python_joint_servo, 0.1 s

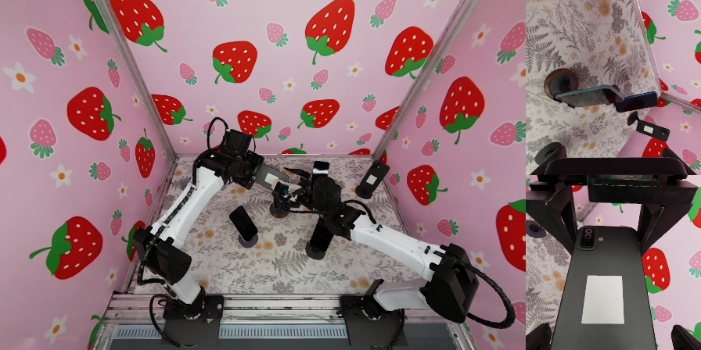R joints 43 79 57 10 -1 -45, 333 5 302, 71 67 -21, 60 -42 68, 95. L joints -27 96 103 -56 6 -84, 380 93 306, 54 -39 -75, 62 -42 66, 72. Camera -114 70 888, 63 0 -77, 0 -100 0
right.servo_j([0.751, 1.380, 0.989, 0.181, -0.017, -0.780])
right.gripper.move(0.095)
left.servo_j([-0.475, 1.670, 1.806, -0.984, 0.100, -1.470])
left.gripper.move(0.072)

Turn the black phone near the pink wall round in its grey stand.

right.servo_j([0.748, 1.280, 0.927, 0.108, -0.020, -0.782])
right.gripper.move(0.096)
left.servo_j([-0.450, 1.669, 1.824, -1.016, 0.094, -1.420])
left.gripper.move(0.061)
